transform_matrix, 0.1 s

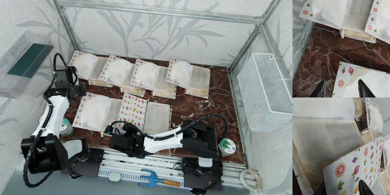R 144 107 103, 76 37 -53, 64 -40 65, 44. L 300 370 184, 64 14 -76, 21 -98 0, 45. Camera -183 -19 918, 54 3 -84, 9 -100 2
right matrix: -0.028 0.644 0.765 0.144 0.839 -0.401 0.368 0.107 0.544 0.651 -0.529 0.103; gripper: 0.044
left matrix: 0.739 0.213 0.639 0.300 0.164 -0.977 0.136 0.370 0.653 0.004 -0.757 0.184; gripper: 0.045

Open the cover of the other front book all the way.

right matrix: -0.137 0.639 0.757 0.143 0.862 -0.300 0.409 0.126 0.488 0.708 -0.510 0.098
left gripper: 0.044
